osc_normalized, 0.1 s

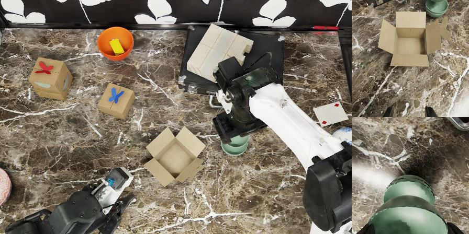R 324 -141 96, -1 -1 -100, 37 -93 0, 69. L 155 128 158, 55 -52 -65, -69 -72 0, 30. Camera -1 -3 939, 40 2 -92, 1 -100 -2

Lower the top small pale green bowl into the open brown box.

[-0.023, 0.055, 0.059, 0.009, -0.010, 0.048, -0.37, 0.000, 0.000, 0.000, 0.000, 0.000, 0.000, 0.34]
